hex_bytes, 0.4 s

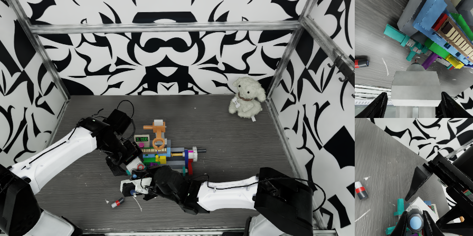R -148 696 318, -81 35 47, 12 -68 72, 20. L -164 713 366, 34 94 -1, 75 -26 60, 69. Camera 861, 0 77 64, 100 0 0

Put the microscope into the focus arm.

800800800800800800F1892880164566083593243D
